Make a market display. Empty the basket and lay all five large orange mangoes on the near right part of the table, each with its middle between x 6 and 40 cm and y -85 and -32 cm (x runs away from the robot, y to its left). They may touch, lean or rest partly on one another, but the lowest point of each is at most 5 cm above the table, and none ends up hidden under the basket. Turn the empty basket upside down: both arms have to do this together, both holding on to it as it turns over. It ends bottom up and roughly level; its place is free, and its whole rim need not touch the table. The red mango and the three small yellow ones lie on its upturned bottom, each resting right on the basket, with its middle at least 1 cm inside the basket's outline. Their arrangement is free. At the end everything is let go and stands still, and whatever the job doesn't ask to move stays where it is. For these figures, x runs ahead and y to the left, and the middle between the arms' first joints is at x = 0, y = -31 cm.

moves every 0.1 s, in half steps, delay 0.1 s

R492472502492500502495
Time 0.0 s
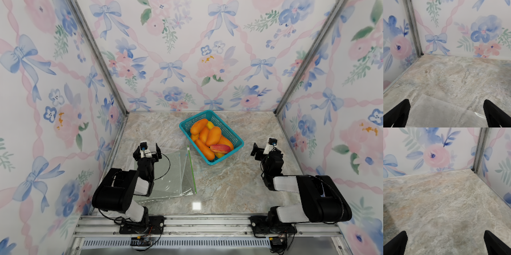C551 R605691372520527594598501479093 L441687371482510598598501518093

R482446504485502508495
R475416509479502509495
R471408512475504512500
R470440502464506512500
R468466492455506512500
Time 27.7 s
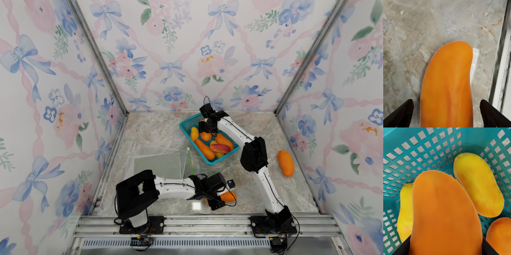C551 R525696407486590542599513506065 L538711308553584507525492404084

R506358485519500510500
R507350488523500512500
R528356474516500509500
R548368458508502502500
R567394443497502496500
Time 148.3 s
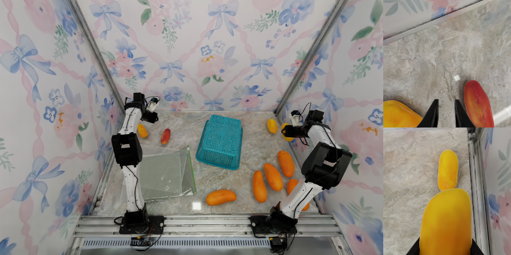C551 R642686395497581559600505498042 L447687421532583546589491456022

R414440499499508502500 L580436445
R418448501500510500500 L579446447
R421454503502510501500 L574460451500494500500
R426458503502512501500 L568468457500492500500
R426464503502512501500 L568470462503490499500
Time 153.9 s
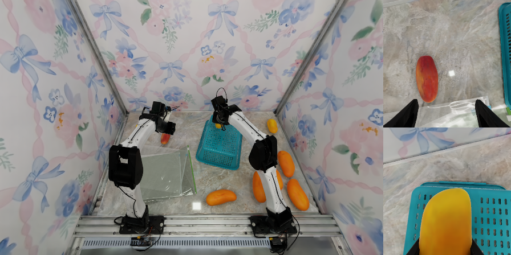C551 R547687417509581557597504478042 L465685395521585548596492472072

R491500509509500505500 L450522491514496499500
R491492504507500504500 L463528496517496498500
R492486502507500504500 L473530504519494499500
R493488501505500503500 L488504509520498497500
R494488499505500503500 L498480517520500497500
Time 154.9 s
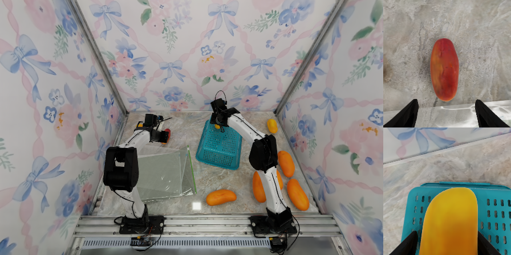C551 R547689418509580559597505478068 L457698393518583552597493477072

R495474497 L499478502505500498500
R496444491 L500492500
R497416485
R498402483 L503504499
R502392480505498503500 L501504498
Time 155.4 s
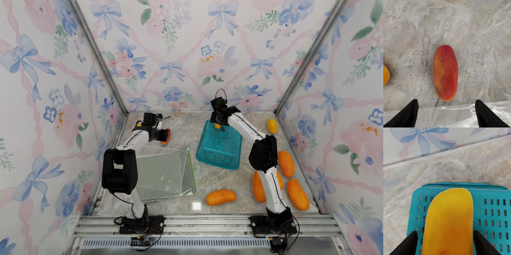C551 R547684418509579560597506478068 L457694394518581555597494477072

R508398473504498502500 L501504498
R510424473 L501504498
R535440478500496500500 L501504498
R560456485496494498500 L500504500
R584470488491492495500 L500504500
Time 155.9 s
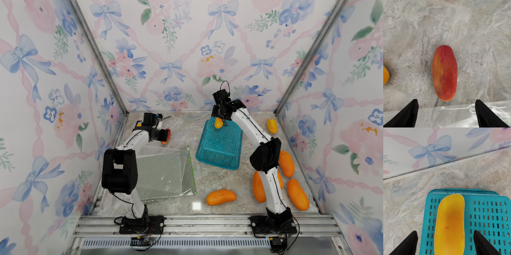C551 R547671416507577563597509479068 L457694394519581555597493477072

R598476496487492495500 L501504498
R602488496487492495500 L500504500
R592494490487488495500
R584488488490486497505
R581482489494484499505
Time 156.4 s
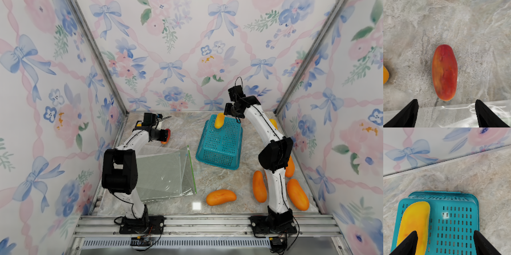C551 R566669417509581558597505478069 L457694394519581555597493477072

R582482492496484500500
R583486495496484500500
R582486499498484499500
R580488500498484499500
R578488499498484499500
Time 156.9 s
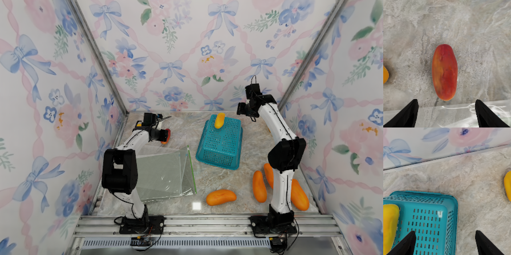C551 R586668416508583555598502481072 L457694394519582555597493477072

R578488499497484501500
R578490499497484501500
R579492497497484501500
R579496497497484501500
R576500498497484501500
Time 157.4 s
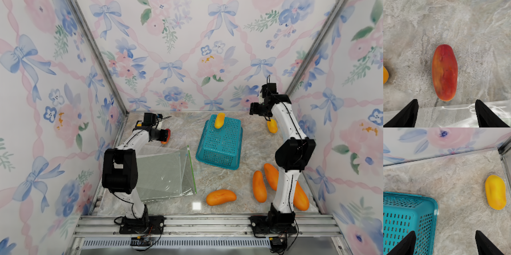C551 R604668416508584554599501484072 L457694394519582555597493477072

R575510500496484500500
R574520501496484500500
R573534503493484501500
R572552505490484501500
R571562507490484501500
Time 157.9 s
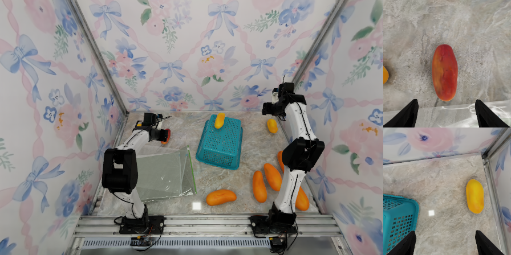C551 R621668416508584554599499487072 L457694394519582555597493477072

R568566505490484501500
R565566506492484502500
R562568506495484502500
R540554510496486503500
R534556509496486503500
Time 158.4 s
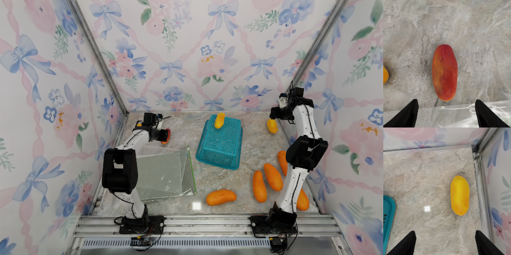C551 R634677415507586550599497490072 L457694394519582555597493477072

R527562508495486504500
R527568508495486504500
R520564504494490506500
R520562502494492506500
R514556503494492506500
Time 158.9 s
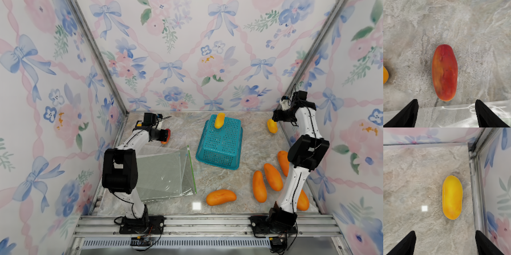C551 R639682416507586550600496494072 L457694394519582555597493477072

R512554504494490506500
R510556503494492506500
R511556501494492506500
R512552499494492506500
R512550499494492506500
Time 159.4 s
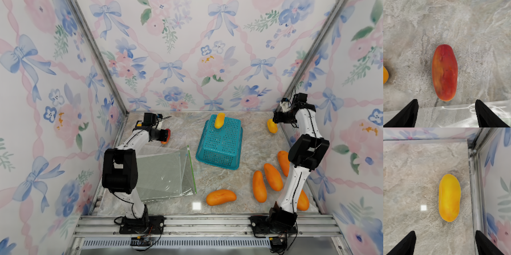C551 R642686416506587550600496495072 L457694394519582555597493477072

R512552499494494506500
R507548499494494506500
R503546499493494508500
R501542498493494508500
R501540498493494508500
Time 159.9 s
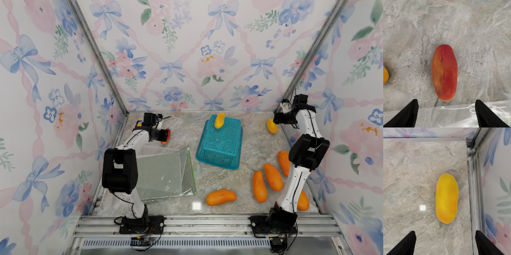C551 R643688416506587550600495496072 L457694394519582555597493477072

R501536498496494507500
R501534498496494507500
R501530498496496507500
R499522497495496504500
R496510498
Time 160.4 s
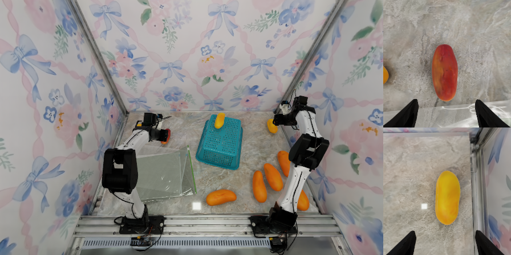C551 R643692416503588548600498498072 L457694394519582555597493477072

R496498500
R496490500
R498490499
R498490499
R499490502
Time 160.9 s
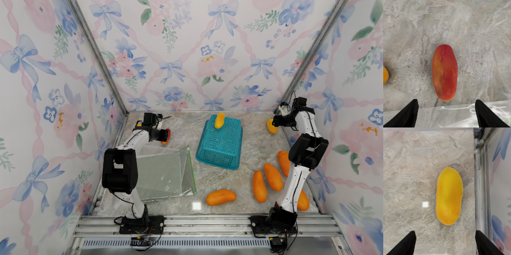C551 R643694416502588547600499499072 L457694394519582555597493477072

R499490502
R501490503
R502494501
R502494501
R500496500
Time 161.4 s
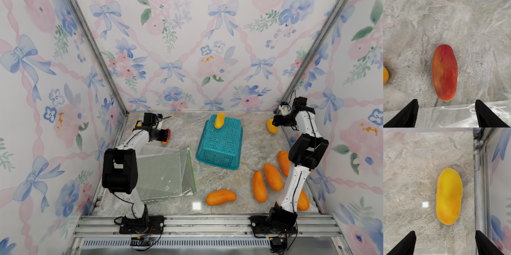C551 R643693416502588547600499499072 L457694394519582555597493477072

R500496500
R504518514503504499500 L501520510
R507540524504506500500 L504542522
R510560537507508499500 L505560532
R511584542504508500500 L509564539
R507600542502508501500 L510556544506500501500
R505604541499508502500 L512548550509498500500
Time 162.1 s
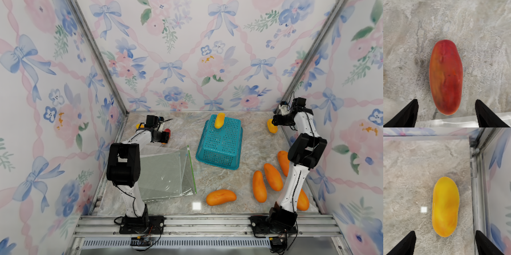C551 R645697421503586551600498497072 L457705397519584552597492477072

R500590541500506500500 L513540552512498499500
R500572546 L514534551511498501500
R500548543505504498500 L514524542509500500500
R499536536505504498500 L513516534509500500500
R499526522 L509506525507500499500
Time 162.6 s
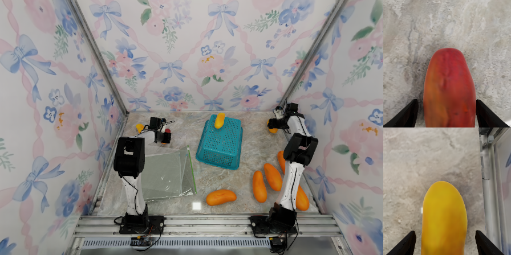C551 R646712427503586550600499496072 L458715405518583553597493478072

R498524517 L508502518506500501500
R498522512 L507500513
R497522510 L507498508
R495520509500504500495 L506500506504500502495
R496520507500504500495 L507500504502500501495
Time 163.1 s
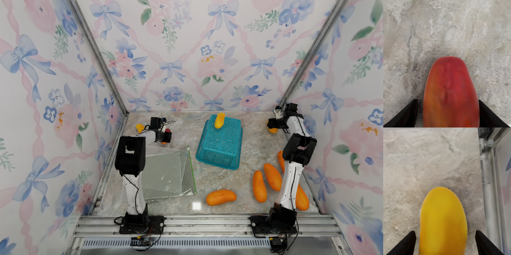C551 R646713428504586551600498496071 L458716406519582554597493478071

R496520507500504500491 L507500504502500501491
R496520507498502499491 L505500503502500501491
R495520504498502499491 L502500501502498501491
R496516503497502501491 L499498502502498501491
R499506497500502500491 L498500499500498500491
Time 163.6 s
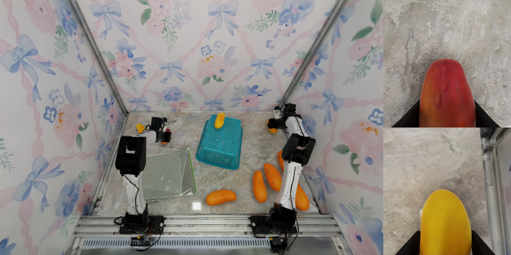C551 R645715429504586551600498495057 L459716407518581555597494478057

R501498498500502500491 L499500497500500500491
R502488496500500500491 L500490496498500499491
R502476496500500500491 L500482496500500500491
R501438494503500499491 L499442493500500500491
R500398491508500498491 L499402490498500499495
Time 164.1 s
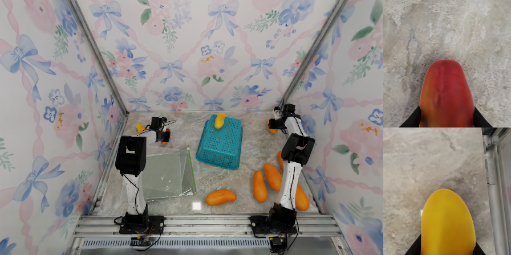C551 R645715429505586551600498494044 L459715407518581555597494478047

R501370494514500496495 L499372490500502500495
R501344494520502493495 L498352492503502499495
R503330499525504491495 L497358489503502499506
R504334497527506492506 L497380480
R486358492519506494500 L504398472494504499500
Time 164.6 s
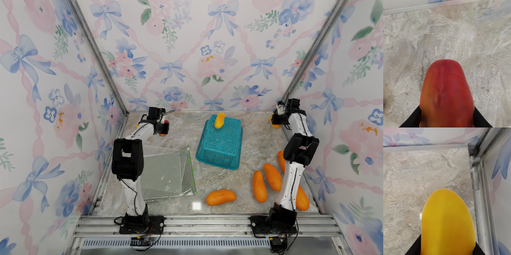C551 R646696429508581558600496492044 L459693409518579558597494478047

R471382487512506499500 L511404467491504500500
R444406481501506503500 L532408463494504499500
R426414478495506504500 L552410458496504500500
R414414474495506504500 L571424452
R411418470494506503500 L577434451498502499500
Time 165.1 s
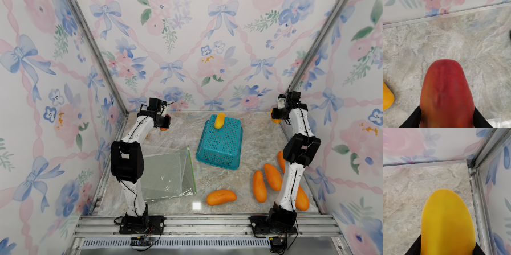C551 R638687429509581558599497489044 L465681407519581556597494476047

R415424463496508503500 L573446453
R420428463502510501500 L569450456498498499500
R421434462500512500500 L569452460
R421440466499512502500 L570452463
R421448473497512501500 L570460463503498499500
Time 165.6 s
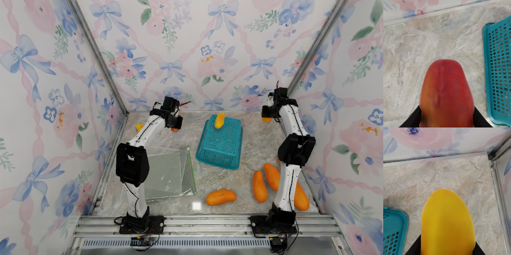C551 R619681425508584553599498487044 L483676401521582553596493472047

R421458466493512501500 L570464463
R452454472496510500500 L569468465
R480454478500508500500 L568470466
R508460481501508498500 L570478467
R518472483501506498500 L569488469499496502500
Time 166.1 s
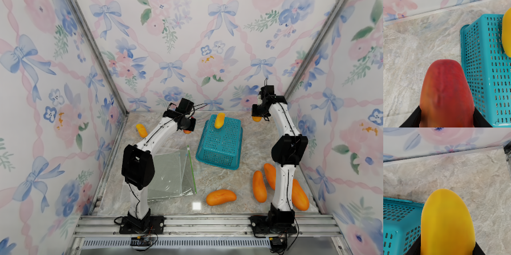C551 R604678423508586550599499485044 L501672395523581554595493470047

R517470486 L570498472
R516470488 L568506471495496504500
R515470490 L566508470495496504500
R511468492 L566506470495496504500
R505472496 L566504470495496504500
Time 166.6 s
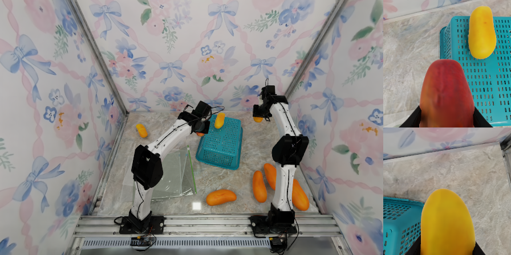C551 R606678421510587549599498483044 L519671389525580555595492469047

R499480497 L566504470497494505500
R497494501 L565508469497494505500
R497504501 L565510469496496507500
R496506503 L534508480496496507500
R496506503 L528510481496494507500
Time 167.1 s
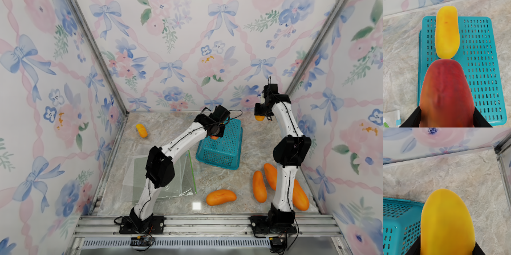C551 R607674421511586551598498482044 L537671384526579555594492467047

R496506503 L522512480496494507500
R499506502 L526508485496494507500
R499506502 L514510487496496507500
R499506502 L511514483496498507500
R499506502 L504516484496498507500
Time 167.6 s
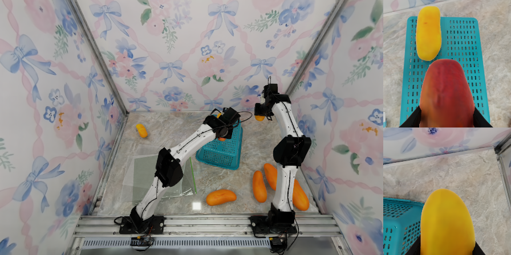C551 R607674421511586551598498482044 L546671382526579555594491468047

R499506502 L508512489500496504500
R499506502 L509510491
R499506502 L509510491
R499506502 L509506496501498503500
R499506502 L505506496
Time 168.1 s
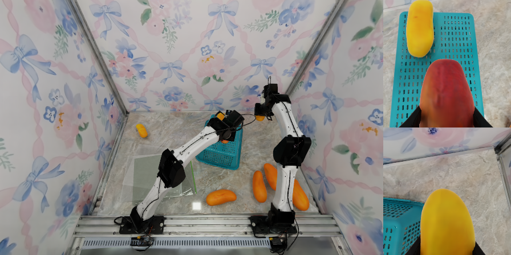C551 R607674421511586551598498482044 L549673380526579555594491468047

R499506502 L506506494501498503500
R499504502 L500506496
R499504502 L497506496
R499504502 L496504500
R502506501 L493504501
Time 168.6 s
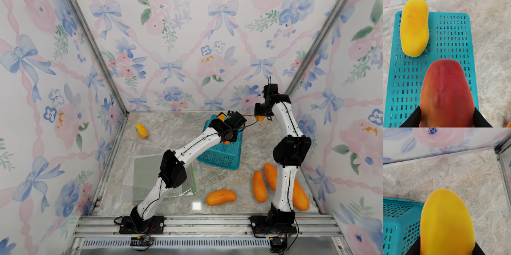C551 R607674421511586551598498482044 L551673379527579555594490468047

R502504501 L493504501
R499504502 L493506501
R499504502 L493504501
R499504502 L496506500
R502504501 L496506500
R499504502 L496506498
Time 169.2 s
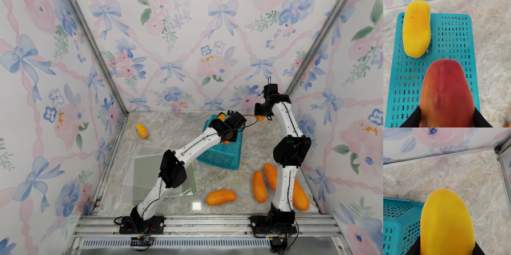C551 R607674421511586551598498482044 L551673379526579556595491469047

R499504502 L496506498
L496506498
L496506498
L496506498
L498506499
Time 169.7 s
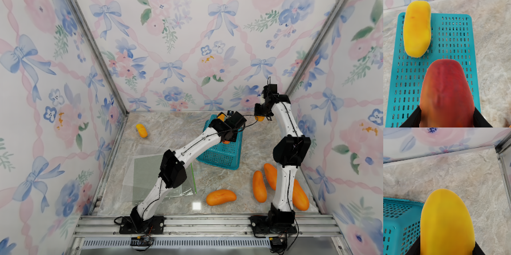C551 R607675421511586550598498482044 L551673379525579556595492469047

L498504499
hold
hold
hold
L518508487501502498500
L536516476504502497500
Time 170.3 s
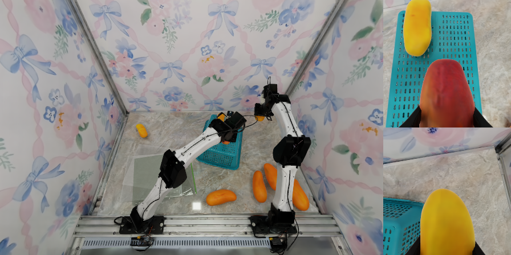C551 R607675421511586550598498482044 L550674379525579556595492469047

L538538475499504502500
L534548484496504503500
L519550499
L511546506
L506530510
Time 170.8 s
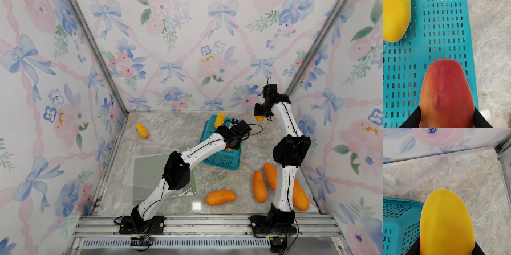C551 R607675421511586550598498482044 L555685373522583552594496466047

L509508512505498491500
L511486513507498488500
L506484510506498489500
L503484506504500493500
L502484505501500494500
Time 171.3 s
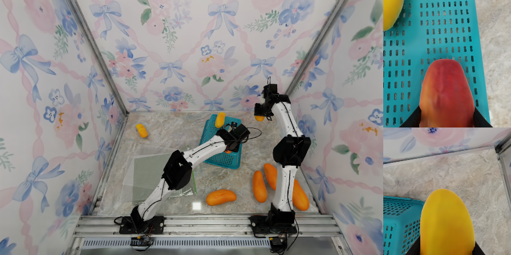C551 R607675421511586550598498482044 L556690374522582552594496466047

L503484504501500494500
R498500499 L503484504501500494500
R495500497 L503482504501500494521
R490498497 L502482505501500494521
R483500493500502500500 L501482503501500494513
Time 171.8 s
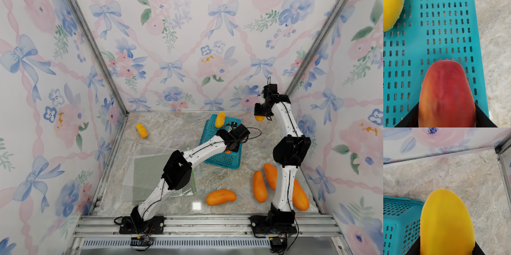C551 R607675421511586551598498482044 L556690374522582552594496466061

R478500490 L501482503
R468500487 L502480501
R466494484498504499500 L504472502
R466486484 L500442496505500496500
R468482483501506498500 L496412491506500494500
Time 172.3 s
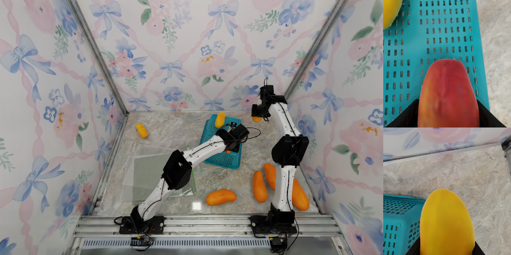C551 R602677421510586549598499483044 L555691374523583552594495466067

R475480480501506498500 L495398488507500492500
R469480477502508496500 L489388487508496489500
R464474474504508497500 L482384483508494489500
R471470478504506497500 L484408487507494490500
R466466479505506498500 L461428497504490497500
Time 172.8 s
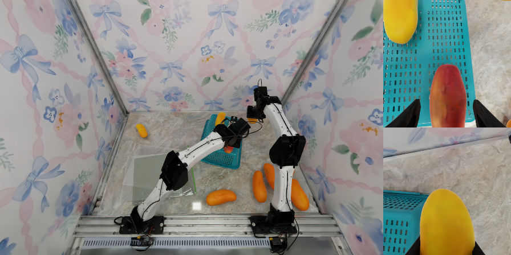C551 R595679419510587548598499481044 L555675374527579555594490468067

R461468479506508497500 L437450507498486504500
R452472474506510497500 L415464515493482510500
R441472470504510497500 L401466524491480509500
R435472469505510498500 L398464525494480506500
R437474468504512497500 L402464517496482503500
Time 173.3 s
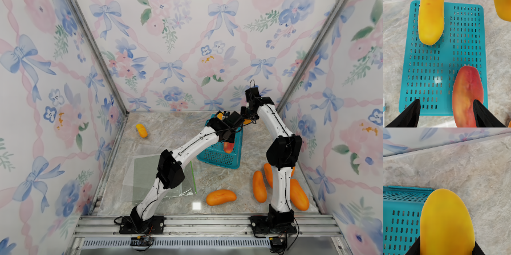C551 R585678417511587548598499480044 L543672377519582554597493476067

R436476463504512497500 L407470511497484501500
R434480462502514496500 L411478513496486500500
R459480466502512496500 L415484518496486498500
R486480472502510496500 L418486522499486497500
R511478479502510496500 L421486521499486497509
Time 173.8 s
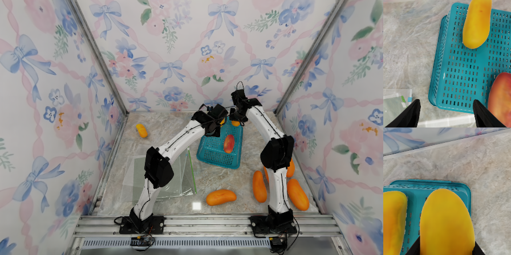C551 R570678414512586549598500478044 L524669382511585552599494489067

R521480482500510496500 L422482522500486496509
R520476484500508496500 L423480524502486496505
R518476483500506496500 L419482524501486498500
R517476486502506496500 L422484522501488498500
R512478491 L422484522499488497500
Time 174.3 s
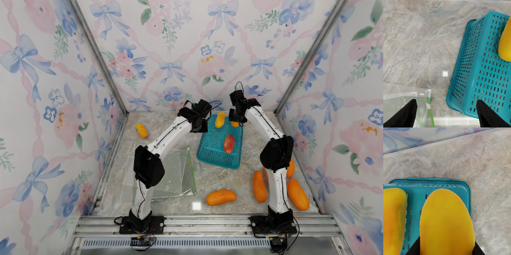C551 R570678412514586548597498475044 L507669387506586551600493501076

R508490493 L421486521498490499500
R504508497 L423486520498490499500
R501518498 L420488518497490501500
R498516499 L419490515497490501500
R497514501 L420490514497490501500
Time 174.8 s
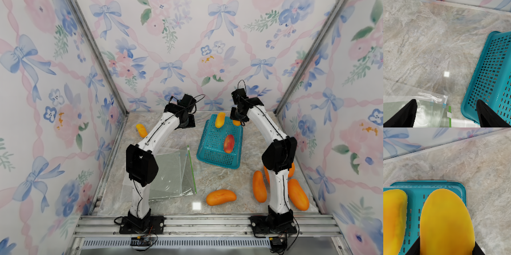C551 R572674411515585550596498473044 L490668394501586551599491513076

R498512504 L418492513497490501500
R498510504 L418492513497490501500
R498510504 L421494512495490502500
R498510504 L423496513495490502500
R498510504 L424500514495490502500
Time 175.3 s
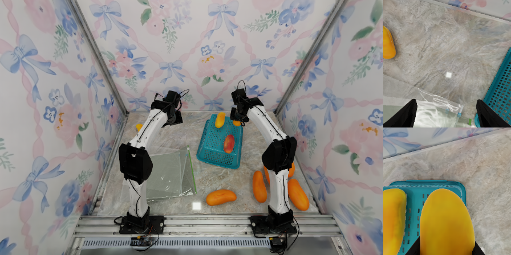C551 R572674411515586549596498473044 L472669398496587549597491524076

R498508504 L424504518496490500500
R498508504 L425510521495490502500
R498508504 L426520524495490502500
R498504504 L427530526492490502500
L428540525492490502500
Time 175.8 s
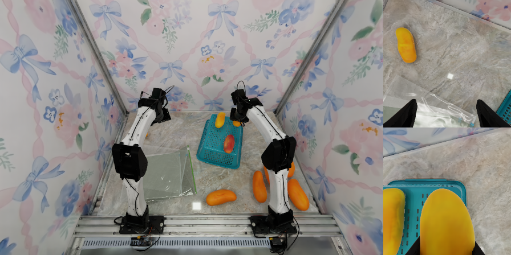C551 R572676411516586548596497473044 L454669402490588547593491536076

R497496501 L428542527493490501500
R497494501 L430544528493490501500
R497494501 L433546532496490500500
R499494502 L435550533496490500500
R499494502 L437552532497488501500
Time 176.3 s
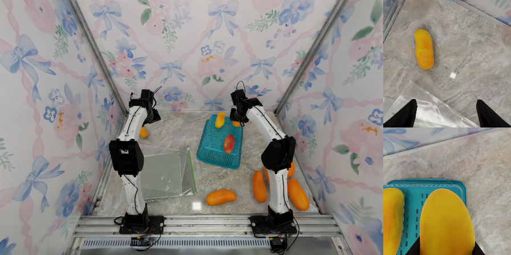C551 R572676411516586548596497473044 L439677405486590542589493545076

R499494502 L459538526499494502500
R499494502 L466538525499494502500
R499494502 L470538522499494502500
R499496502 L466546520497494501500
R499496502 L473540517496494500500
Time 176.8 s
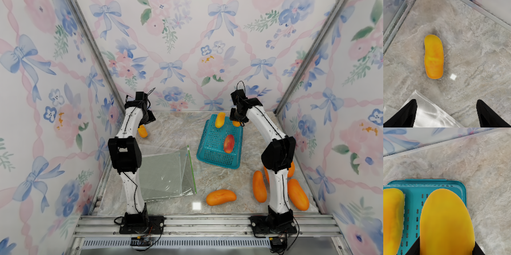C551 R572676411516586549596497473044 L431683409484590541586493551076

L477540513496496500500
L484536512496496500500
L486534513
L485534510497496501500
L486536509
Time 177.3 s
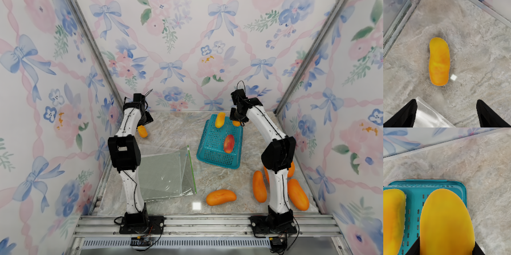C551 R572675411515586549596498473044 L426687410482590540584493553076

L487536507495496502500
L486540504493496501500
L486542504493496501500
L486534504495496502500
L491528504
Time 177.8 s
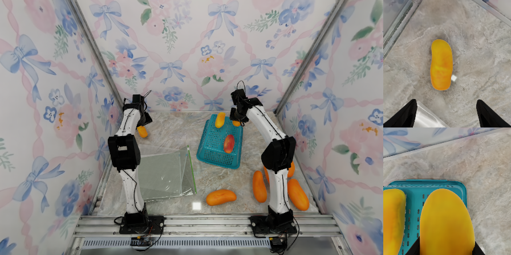C551 R572675411515586549596498473044 L424689411482590539583493555076

L495526502
L497526501495498502500
L496526498493498501500
L496526498493498501500
L496524498495498502500
